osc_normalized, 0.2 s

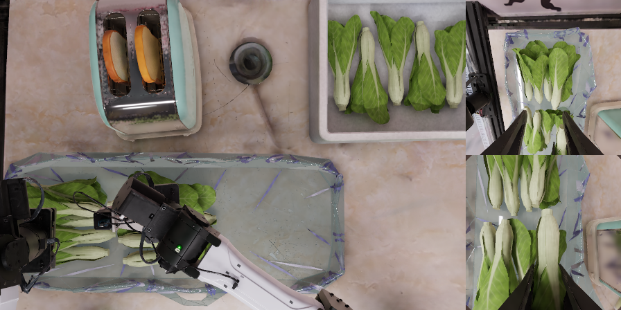R 303 194 105, 10 42 -90, 99 4 13, 34. L 255 374 175, -1 20 -98, 100 1 -1, 56. Camera 366 10 953, 4 3 -100, 0 -100 -3

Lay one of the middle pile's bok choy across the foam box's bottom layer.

[-0.002, -0.003, -0.001, 0.000, 0.000, 0.000, 0.38, 0.000, 0.000, 0.000, 0.000, 0.000, 0.000, -0.18]
